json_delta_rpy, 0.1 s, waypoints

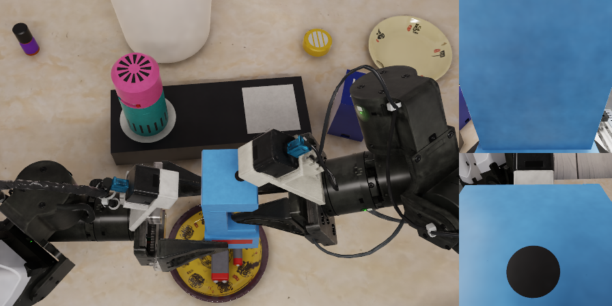R 171 -29 248, -3 89 -45, 100 1 -3, 27. L 171 3 198, 1 -100 -1, -100 -1 2, 64. Camera 3 -2 745, 41 -2 -91, -1 -100 2

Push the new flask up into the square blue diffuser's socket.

{"right": {"position": {"x": 2.4, "y": 1.8, "z": 26.0}, "rotation": {"roll": 0.1, "pitch": -0.8, "yaw": -0.2}, "grip": 0.00}, "left": {"position": {"x": -1.9, "y": -0.8, "z": 0.0}, "rotation": {"roll": -0.3, "pitch": -0.3, "yaw": -0.4}, "grip": 0.25}}
